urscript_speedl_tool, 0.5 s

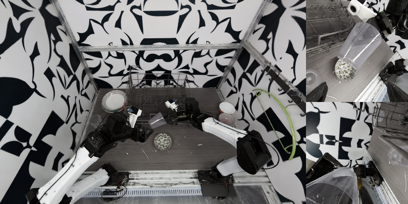R 46 640 385, -98 19 -8, 17 97 18, 8. L -43 595 305, 71 54 45, 70 -48 -53, 86. Camera 888, 0 78 63, 100 0 0

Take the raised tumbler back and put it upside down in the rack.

speedl(in_tool([0.024, 0.001, 0.009, 0.15, 0.20, -0.08]), a=5) # right
rq_move(255) # right
speedl(in_tool([0.008, -0.018, -0.003, -0.26, 0.32, -0.57]), a=5) # left
rq_move(0) # left
